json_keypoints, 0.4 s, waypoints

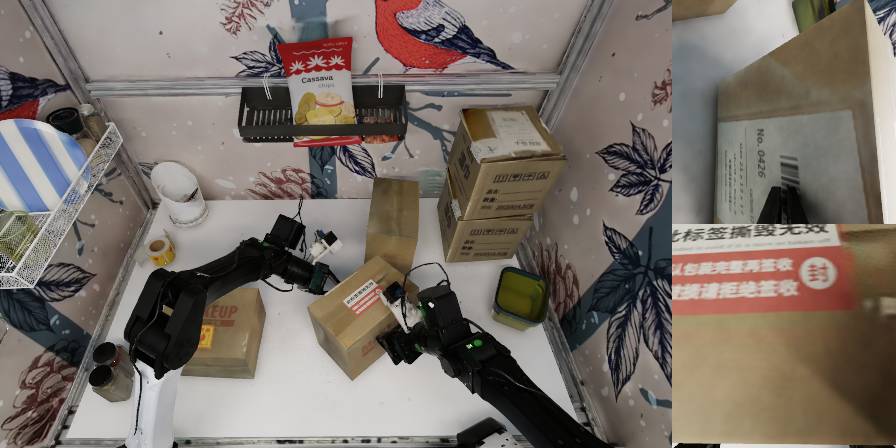R 245 -173 130, 54 42 -73, 60 -80 -2, 76. L 349 -61 125, -19 -85 -48, -51 -33 79, 0. Camera -116 -43 909, 65 -2 -76, -4 -100 -1
{"right": {"points": [181.1, -223.7, 217.5, 216.7, -134.7, 130.9, 274.1, -211.3, 128.7]}, "left": {"points": [371.8, 41.5, 182.9, 343.8, -64.3, 132.7, 354.1, -57.7, 116.9]}}

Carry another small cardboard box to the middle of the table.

{"right": {"points": [177.6, -221.6, 195.8, 209.7, -123.8, 117.4, 271.3, -197.8, 109.8]}, "left": {"points": [359.9, 28.4, 158.7, 323.5, -77.6, 114.6, 334.0, -72.5, 98.4]}}
